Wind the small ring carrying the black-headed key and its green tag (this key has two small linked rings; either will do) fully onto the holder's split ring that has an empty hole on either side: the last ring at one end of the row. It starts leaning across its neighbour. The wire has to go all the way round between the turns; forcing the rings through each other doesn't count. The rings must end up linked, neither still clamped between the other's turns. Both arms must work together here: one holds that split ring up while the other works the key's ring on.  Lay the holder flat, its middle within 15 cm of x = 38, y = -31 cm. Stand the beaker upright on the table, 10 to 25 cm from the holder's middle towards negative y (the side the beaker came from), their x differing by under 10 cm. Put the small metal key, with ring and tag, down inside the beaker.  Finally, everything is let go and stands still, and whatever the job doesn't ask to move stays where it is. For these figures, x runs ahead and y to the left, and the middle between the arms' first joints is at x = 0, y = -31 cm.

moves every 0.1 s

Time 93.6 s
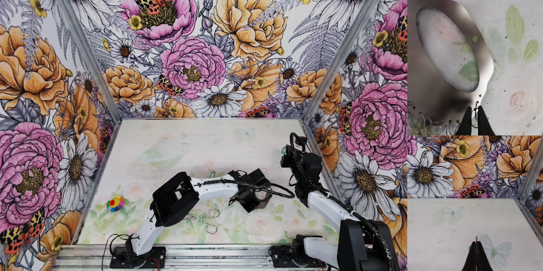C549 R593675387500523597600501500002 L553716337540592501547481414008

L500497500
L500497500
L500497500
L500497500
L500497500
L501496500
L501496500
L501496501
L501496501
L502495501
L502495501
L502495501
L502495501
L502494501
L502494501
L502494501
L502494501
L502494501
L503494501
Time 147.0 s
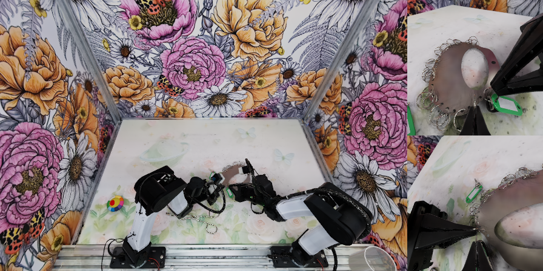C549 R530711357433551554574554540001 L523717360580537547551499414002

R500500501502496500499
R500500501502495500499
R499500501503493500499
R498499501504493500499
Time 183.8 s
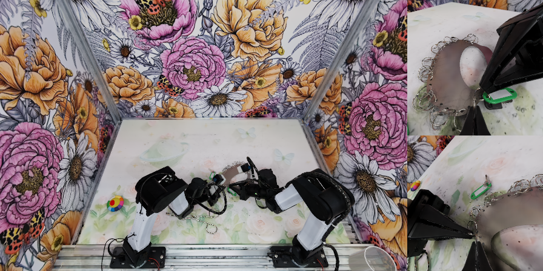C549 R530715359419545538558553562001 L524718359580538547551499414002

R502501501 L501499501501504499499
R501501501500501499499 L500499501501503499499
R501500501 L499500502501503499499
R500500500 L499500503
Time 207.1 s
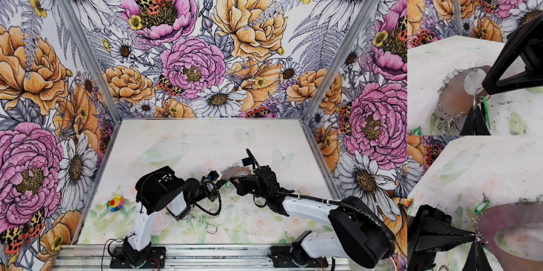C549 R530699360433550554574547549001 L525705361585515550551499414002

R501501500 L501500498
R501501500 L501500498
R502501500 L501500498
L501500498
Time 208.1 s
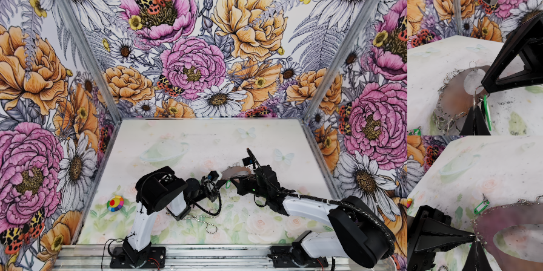C549 R530699360432550554574547549001 L525705361585515550551499414002

L501500498
L501500498
L501500498
hold
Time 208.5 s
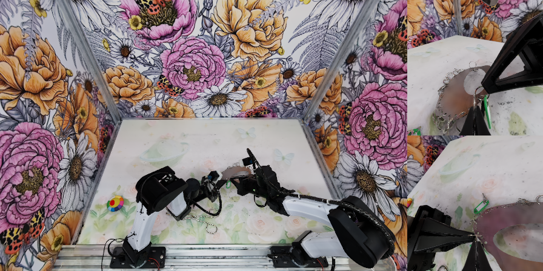C549 R531700360432550554574547549001 L525705361585515550551499414002

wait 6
L501500498
L501500498
L501500497
L502500497
L502500497
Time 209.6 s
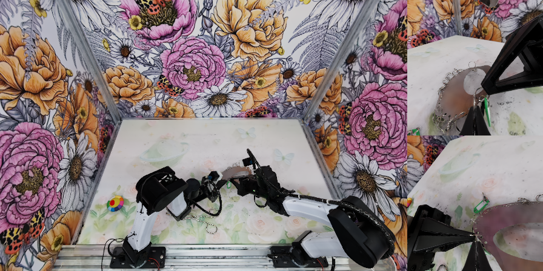C549 R531700360432550554574547549001 L525705361585515550551499414002

L502500497500501500499
L502500496
R500500501 L502500496
L502500497
L502500496
R501501501 L502500496
R501501502 L502500496
R501501502 L502500496
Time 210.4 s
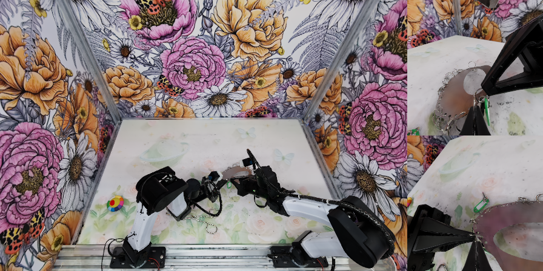C549 R531700360432550554573547549001 L525705361585515550551499414002

R501501502 L502500497
R501500503 L502500497
R501500503 L501500497
R501500503 L501500497
R501500502 L501500497
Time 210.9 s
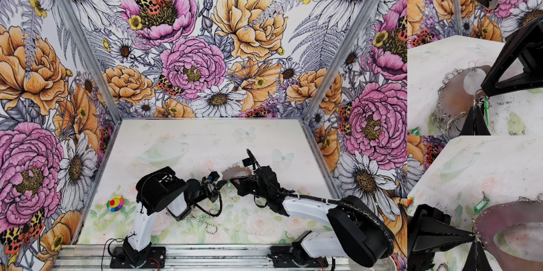C549 R531700360432550553573547549001 L525705361585515551551499414002

R501500502 L502499497
R501500502 L502499497
R501500502 L501499498
R501500502 L502499497
R501500502 L502500497
R501500502 L502499497
R501500502 L502499497
R501500502 L502499497
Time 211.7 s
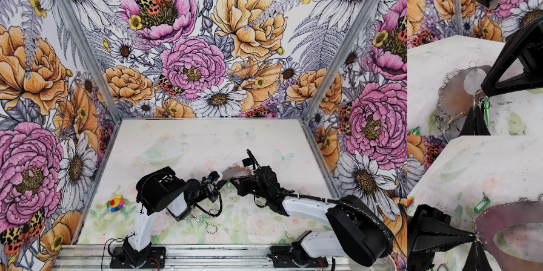C549 R530700360432550553573547549001 L525705361585515551552499414002

R501500501 L502499497
R501500501 L502499497
R502500501 L502499497
L502499497
L502499497
R501499502 L502499497
R501499502 L501499497
R501499502 L501499497
R501499502 L501499497
R501499502 L501499497
R501499502 L501499498
R501499502 L502499498
L501499497
L501499497
L501499497
L502499497
R501499501500500501499 L502499497
R501499501500499501499 L501499498
R501499501500498502499 L501499498
R501499502500497503499 L501499498
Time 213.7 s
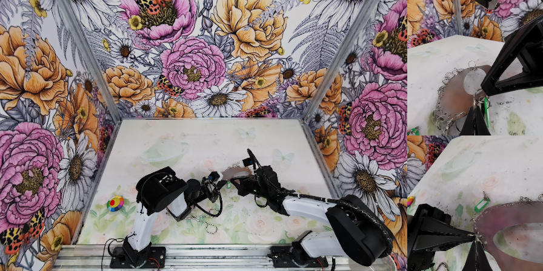C549 R531701360430550552572548550001 L525705360585516551551499414002

R500500502501497503499 L501499498
R500499502501497503499 L501499498
R500499502502498503499 L501499498
R500498502502498503499 L501498498
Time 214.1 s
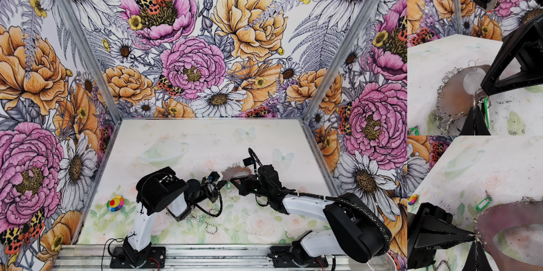C549 R531701360427548549569550552001 L525706360585516551551499414002

R500498502502498503499 L501498499
R500498502502497503499 L501498499
R500498502502497504499 L501498499
R500498502502497504499 L501498499
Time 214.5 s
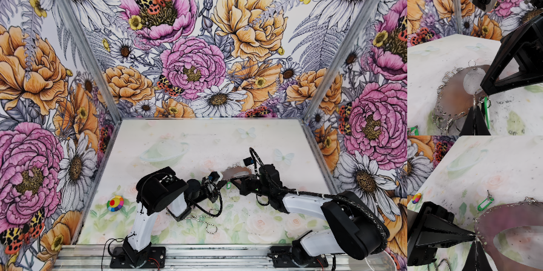C549 R531701360425547546566552554001 L525706360585516551551499414002

R500498502503498504499 L501497499
R500497502503498504499 L501497498
R500497502503498504499 L501497499
R501497502502497503499 L501497499
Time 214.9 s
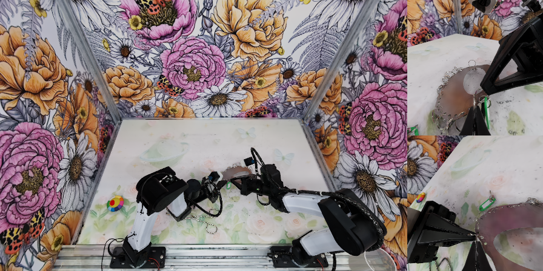C549 R531701360422544544563554556001 L525706360585516551551499414002

R500497502502497503499 L501497499
R500497502502497503499 L501497499
R500497502503498504499 L501497499
R500497502503498504499 L501497499
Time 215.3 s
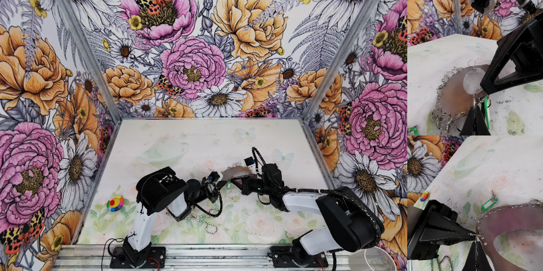C549 R531701360420542542559556558001 L525706360585516550551499414002

R500497502503499503499 L501497499
R500497502 L501497499
R500497502 L501497499
R500497502 L501497499
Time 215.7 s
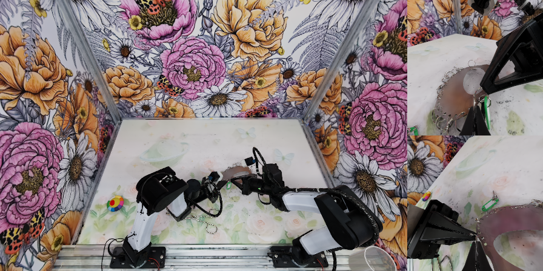C549 R531701360419541541558556559001 L525706360585516550551499414002

R500497502 L501498499
R500497502 L501498499
R500498502 L501498499
R500498502 L501498499
